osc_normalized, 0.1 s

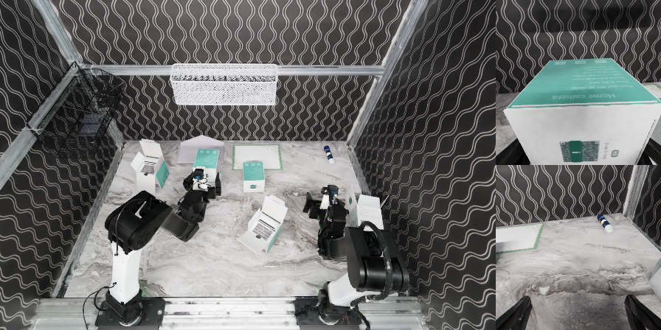R 368 -335 96, 96 -7 -28, -9 -99 -7, 92. L 453 108 122, 100 -8 -3, -8 -100 -1, 92. Camera -123 -47 895, 63 -1 -78, -1 -100 1

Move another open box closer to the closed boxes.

[0.000, 0.000, 0.000, 0.000, 0.000, 0.000, -1.00, 0.000, 0.000, 0.002, 0.000, 0.000, 0.000, -1.00]
